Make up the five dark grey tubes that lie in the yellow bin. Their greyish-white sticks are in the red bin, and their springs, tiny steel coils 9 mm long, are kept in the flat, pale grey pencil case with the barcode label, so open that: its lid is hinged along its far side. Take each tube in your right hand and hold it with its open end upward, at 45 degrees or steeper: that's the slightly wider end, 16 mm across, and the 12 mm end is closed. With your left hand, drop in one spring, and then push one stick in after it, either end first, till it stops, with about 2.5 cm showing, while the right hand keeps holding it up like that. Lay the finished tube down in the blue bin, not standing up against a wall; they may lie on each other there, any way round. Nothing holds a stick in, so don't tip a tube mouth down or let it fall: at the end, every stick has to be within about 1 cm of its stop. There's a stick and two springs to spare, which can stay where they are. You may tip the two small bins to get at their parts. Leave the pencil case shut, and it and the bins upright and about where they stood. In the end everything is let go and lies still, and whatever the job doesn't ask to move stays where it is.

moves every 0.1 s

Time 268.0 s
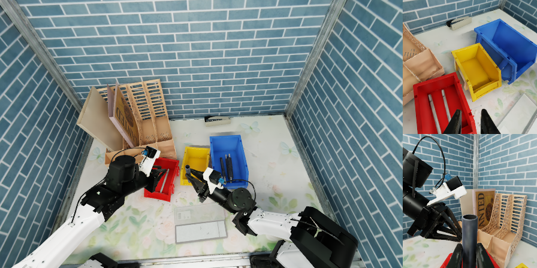C552 R483655333419476553555500584014 L458672345549560563583490445019

L482529510479487513500
L484528507479487514500
L485528505479487514500
L485528503479487515500
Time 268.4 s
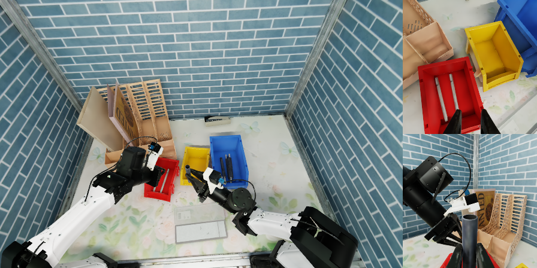C552 R483655333419476553555500584014 L455681349534577553590490457019

L485528502479487515500
L484528501479487515500
L485527499480487515500
L487519496485490512500
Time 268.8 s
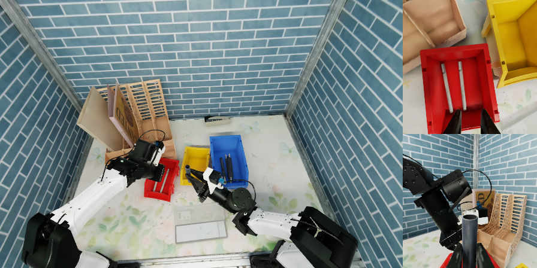C552 R483655333419476553555500584014 L452691352519590540595494468019

L489516494487492510500
L491512494489494508500
L494511496490494507500
L494511496491495507500
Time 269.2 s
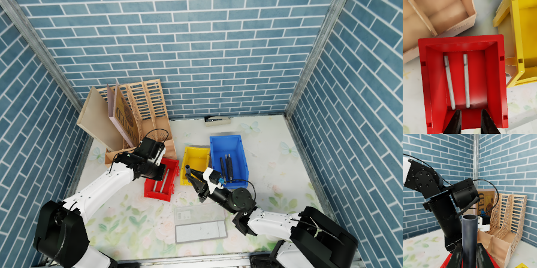C552 R483655333419476553555500584014 L450696352512594532596496473019

L494509495492495507500
L495507495493496506500
L496506496494497505500
L496506496494497505500
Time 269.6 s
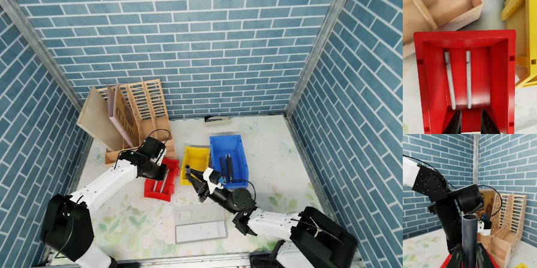C552 R483655333419476553555500584014 L450699353509596528597498476019

L497505496495497505500
L496502496495498504500
L496500495496498504500
L497498495497498504500
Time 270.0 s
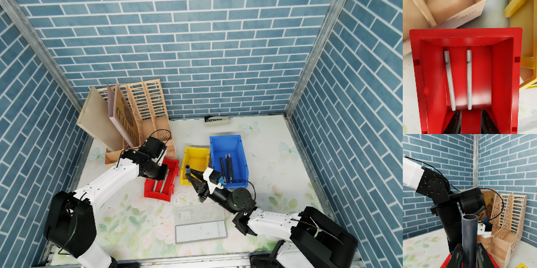C552 R483655333419476553555500584014 L450700353508596526597498477019

L497498495497499503500
L497498495497499503500
L497498495497499503500
L497499495498499503500
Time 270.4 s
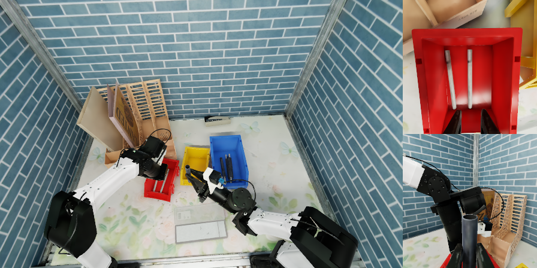C552 R483655333419476553555500584014 L450700353507596525597499477019

L497500495498499503500
L498501496
hold
hold
